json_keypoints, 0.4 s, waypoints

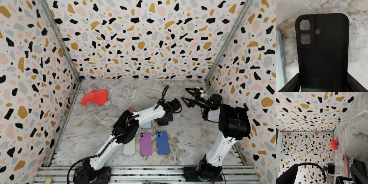R 439 -263 179, 60 80 1, -1 2 -100, 94. L 335 -119 47, 34 -8 -94, -2 -100 7, 74. Camera -136 61 893, 64 -1 -77, -1 -100 1
{"right": {"points": [366.7, -359.2, 178.4, 439.4, -264.1, 235.9, 438.1, -262.4, 122.3]}, "left": {"points": [294.0, -109.2, 159.1, 334.1, -165.6, 50.3, 336.4, -71.6, 43.3]}}

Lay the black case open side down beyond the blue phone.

{"right": {"points": [366.8, -359.7, 179.1, 440.2, -265.1, 236.6, 438.6, -263.2, 122.6]}, "left": {"points": [290.5, -106.9, 133.5, 330.1, -149.1, 20.3, 330.6, -65.0, 20.3]}}
